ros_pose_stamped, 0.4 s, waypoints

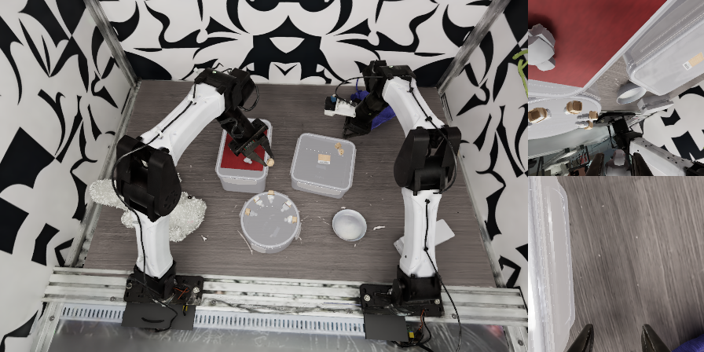R 487 -195 70, 6 31 -95, 97 -23 -1, 33. L 307 49 179, -27 -58 -77, 62 -72 33, 20. Camera -99 29 843, 47 3 -88, 5 -100 -1
right_pose: {position: {x: 0.4870, y: -0.1954, z: 0.0702}, orientation: {x: -0.773, y: -0.613, z: -0.122, w: 0.105}}
right_gripper: {position: 0.0329}
left_pose: {position: {x: 0.3074, y: 0.0491, z: 0.1794}, orientation: {x: 0.898, y: 0.279, z: -0.228, w: 0.252}}
left_gripper: {position: 0.0197}

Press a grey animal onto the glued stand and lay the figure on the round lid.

right_pose: {position: {x: 0.4756, y: -0.1887, z: 0.0712}, orientation: {x: -0.768, y: -0.620, z: -0.117, w: 0.109}}
right_gripper: {position: 0.0325}
left_pose: {position: {x: 0.2669, y: 0.0421, z: 0.1671}, orientation: {x: 0.920, y: 0.332, z: -0.140, w: 0.151}}
left_gripper: {position: 0.0000}
